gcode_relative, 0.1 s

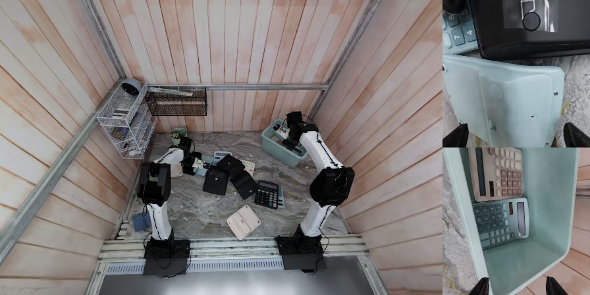R 467 -343 214, 47 -33 -82, 52 -64 56, 49. L 420 193 55, 23 -33 -91, -88 33 -34, 86. Camera -120 66 893, 63 -2 -78, -3 -100 0

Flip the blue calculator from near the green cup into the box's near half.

T1 G91 G1 X0.0 Y0.0 Z0.0 A0.0 B0.0 C0.0 S49.7
T2 G91 G1 X-0.1 Y-0.7 Z-1.7 A0.0 B0.0 C0.0 S86.6
